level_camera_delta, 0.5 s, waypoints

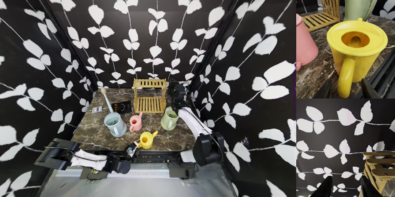R 187 445 539, 0 0 100, -1 100 0, 49. L -66 729 141, 62 38 69, 74 0 -67, 48. Camera 799, 1 77 64, 100 -1 0

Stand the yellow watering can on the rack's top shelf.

R501501500500500500501 L500497500500499499455
